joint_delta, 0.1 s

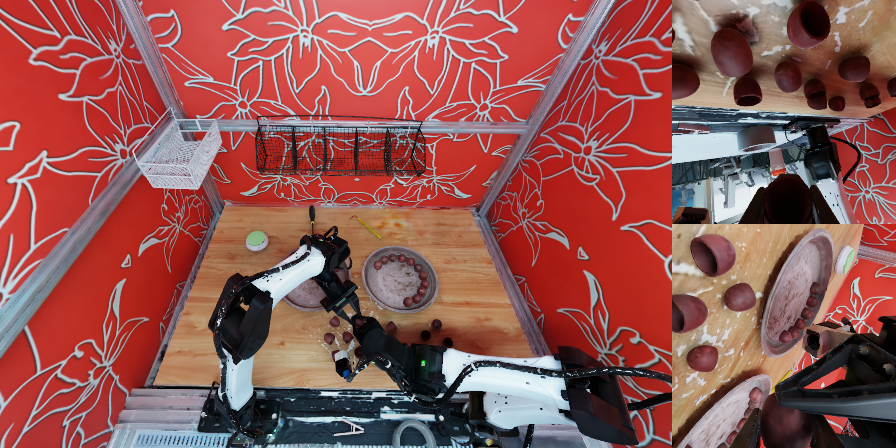R joints 72 75 38 -2 36 -81, 197 -3 134, 74 42 -52, 29 49 82, 29. L joints -34 111 89 -74 46 -65, 212 8 132, -47 -55 -69, 60 -77 21, 29. Camera -92 60 861, 66 0 -75, 1 -100 1

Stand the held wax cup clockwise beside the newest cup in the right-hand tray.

R500500500500500501494 L500500500500500500524
